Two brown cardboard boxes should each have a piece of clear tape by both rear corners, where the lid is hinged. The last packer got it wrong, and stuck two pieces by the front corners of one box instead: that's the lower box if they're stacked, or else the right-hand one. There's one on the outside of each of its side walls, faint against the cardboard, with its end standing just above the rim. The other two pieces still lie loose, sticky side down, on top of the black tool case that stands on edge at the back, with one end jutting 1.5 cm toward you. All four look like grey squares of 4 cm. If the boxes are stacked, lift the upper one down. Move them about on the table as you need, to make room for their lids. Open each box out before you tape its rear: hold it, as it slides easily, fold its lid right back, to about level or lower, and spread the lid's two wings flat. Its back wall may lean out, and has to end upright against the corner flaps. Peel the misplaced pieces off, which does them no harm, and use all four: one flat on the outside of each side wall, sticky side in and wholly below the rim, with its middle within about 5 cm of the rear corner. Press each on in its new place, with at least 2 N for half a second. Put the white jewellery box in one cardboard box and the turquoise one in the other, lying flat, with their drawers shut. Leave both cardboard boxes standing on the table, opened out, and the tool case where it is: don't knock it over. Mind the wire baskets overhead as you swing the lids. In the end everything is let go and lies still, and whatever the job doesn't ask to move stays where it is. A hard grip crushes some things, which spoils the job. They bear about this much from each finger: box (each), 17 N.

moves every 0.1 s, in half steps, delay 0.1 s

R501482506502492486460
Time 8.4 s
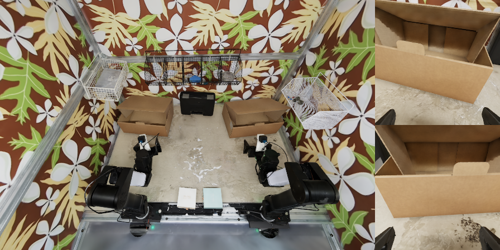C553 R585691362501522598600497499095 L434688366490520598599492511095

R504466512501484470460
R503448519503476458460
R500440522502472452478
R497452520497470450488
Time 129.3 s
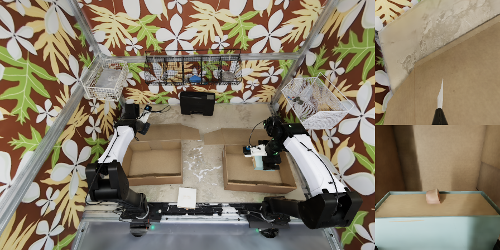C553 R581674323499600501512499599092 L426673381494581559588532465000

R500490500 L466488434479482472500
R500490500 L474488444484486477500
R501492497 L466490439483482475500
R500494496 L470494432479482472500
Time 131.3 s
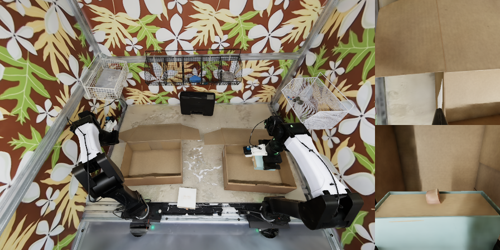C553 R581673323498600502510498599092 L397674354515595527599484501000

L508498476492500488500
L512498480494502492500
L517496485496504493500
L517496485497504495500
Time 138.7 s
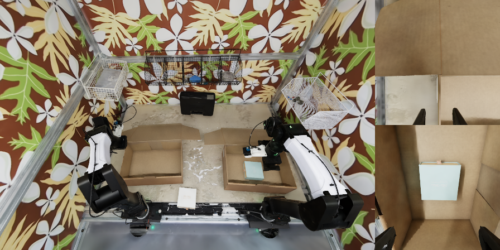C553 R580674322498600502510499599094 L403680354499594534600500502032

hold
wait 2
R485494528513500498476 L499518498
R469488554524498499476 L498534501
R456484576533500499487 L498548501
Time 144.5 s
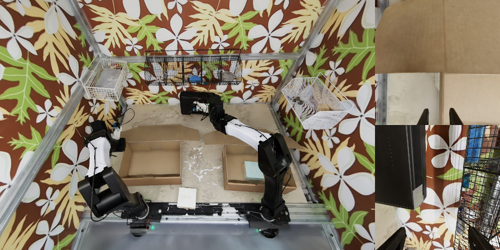C553 R526654412500525597501403525070 L400679352498592539600501503025

L482474460493502499500
L475478459493500499500
L478480466493502499500
L485482474495504498500
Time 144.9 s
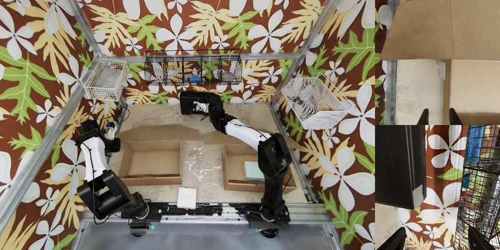C553 R526654412500525597501403525070 L396675347498593537600501504025

L486486478495504498500
L488494481495504498500
L488496481495502498500
L489496483
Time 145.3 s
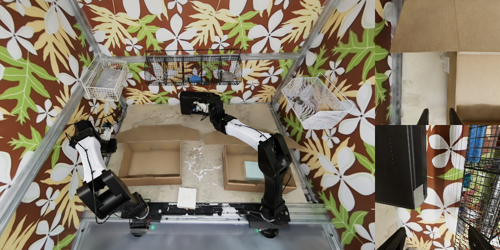C553 R526655412500525597500403525070 L394673345498594535600501503025

L487492484496502500500
L489494488
L494496492
L498500492
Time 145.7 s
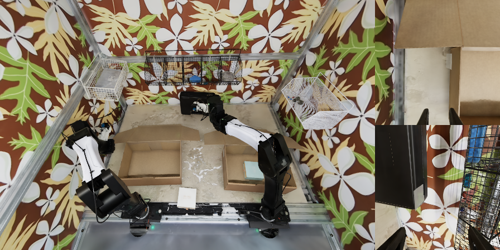C553 R526655412500526597500403526070 L393672344498594534600501503025

L499500494
L498500496
L496500497
L496500497
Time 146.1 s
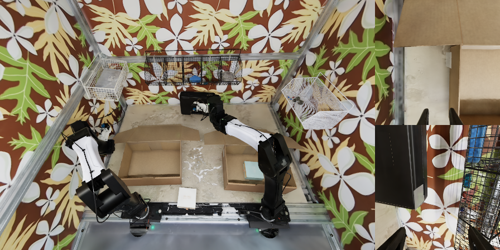C553 R526655412500526597500403526070 L393672343499594533600501502025

hold
hold
hold
hold
R502524517511500499500 L497510511510502497513
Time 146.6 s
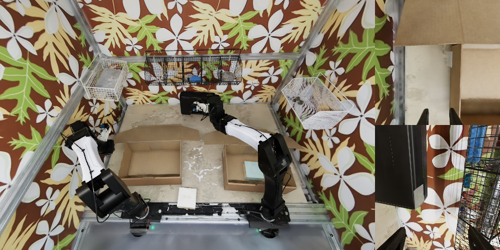C553 R526655412500526597500403526070 L392672343499594533600501502025

R505550531520500499500 L495522521520502494513
R507574544528498497500 L490534530528504493507
R510566533522500495500 L496530527524506494500
R511538535523500497500 L493528539534508496500
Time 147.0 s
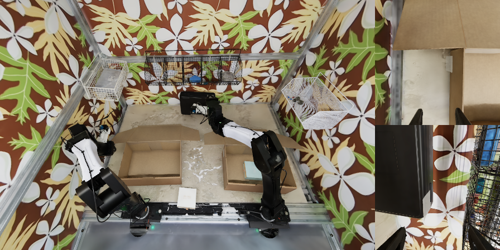C553 R526664416500520598500402520070 L391676344502592539600496502038

R507504537526498502500 L490532550545510495500
R506484538524498503500 L489546553548510493500
R508482541517498503500 L486544556552512496500
R507476539512498501500 L487542554547512499500
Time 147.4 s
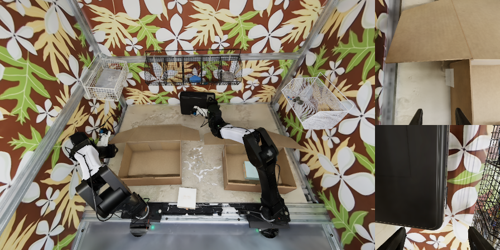C553 R528671422500513599500401513070 L390684349509583555600490499038

R505472536509498500500 L490546546538510501500
R503482523506498499500 L495548534530508502500
R501498511 L497550524525506505500
R501508502500498496460 L497554520521504505500
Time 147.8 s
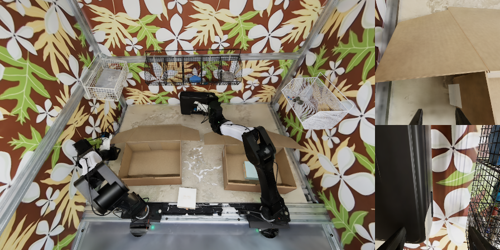C553 R528666427499508600502400508070 L390693353512575565599488495038

R501510502500498496460 L495556516518504504500
R501506502500500496460 L496558513516504505500
R503506501501500497469 L497556511516502505500
R503502501499500498478 L498556510516502505500
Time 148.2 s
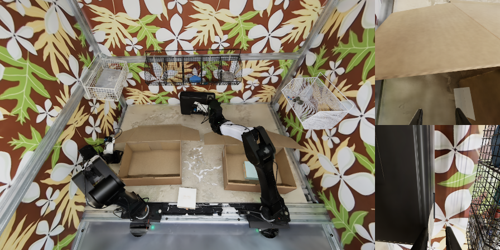C553 R528668427499509600500400509002 L389704354513572568599488494038

L498556510516502505500
L498536510513502504500
L498514510512502505500
L498496510510502506500
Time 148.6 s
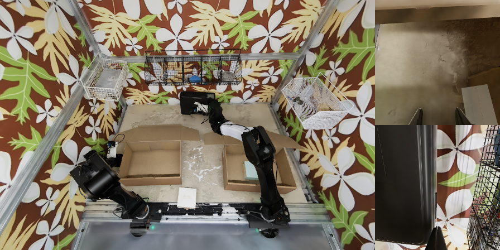C553 R528668427499509600499400509000 L389711354513570570599488493038

L501496506509502504500
R499478494 L510500502506504499500
R499458489499502503500 L518502500504506495500
R492456475492508511500 L523504497502508495500
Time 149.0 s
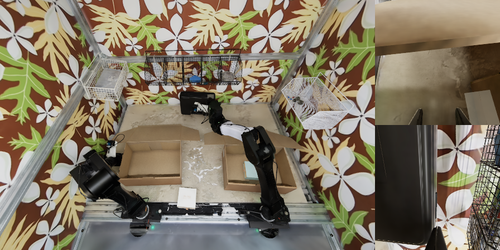C553 R528668427499509600499400509000 L389710355513567573599490492038

R484452459489514522500 L526506498501508493500
R478454444482520531500 L529508496500510491500
R470460432480524540500 L532510497499510489500
R472468427477528543500 L535512498498512487500
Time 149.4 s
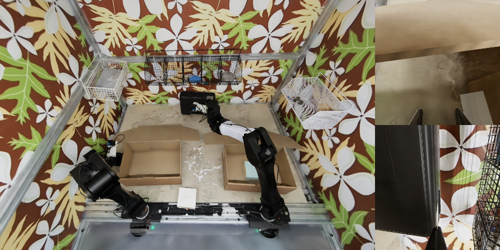C553 R526667423503518598507402517000 L390710356516566574599489489038

R479478428474532542500 L535510498496512488500
R487484426473534543500 L533508499499512489500
R489488425472536541500 L532504502499512489500
R490488422472536541500 L531502504499514489500
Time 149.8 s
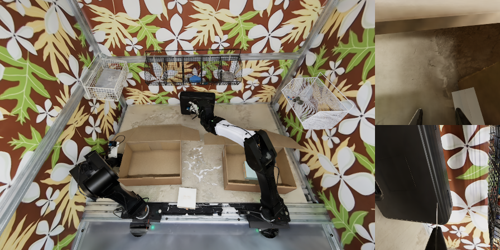C553 R518668413510534593530409530000 L393711355522566572598484486038

R489488420472536541500 L532500506499514489500
R489490418472536541500 L532498506501514488500
R490498415471536540500 L534498505501514488500
R490508415467536537500 L536500504500516487500
